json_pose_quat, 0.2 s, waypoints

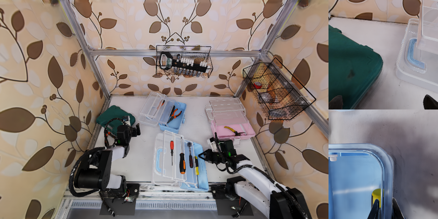R 185 -163 48, 31 67 -68, -1 -71 -70, 10. L 374 292 95, 91 -1 -41, 3 -100 9, 93. Camera -130 60 882, 64 1 -77, 1 -100 0
{"right": {"position": [0.185, -0.163, 0.048], "rotation": [0.375, -0.914, 0.066, -0.142], "gripper": 0.010}, "left": {"position": [0.374, 0.292, 0.095], "rotation": [0.030, 0.838, 0.040, 0.543], "gripper": 0.093}}

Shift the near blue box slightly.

{"right": {"position": [0.177, -0.151, 0.053], "rotation": [0.322, -0.937, 0.050, -0.127], "gripper": 0.000}, "left": {"rotation": [0.030, 0.838, 0.040, 0.544]}}
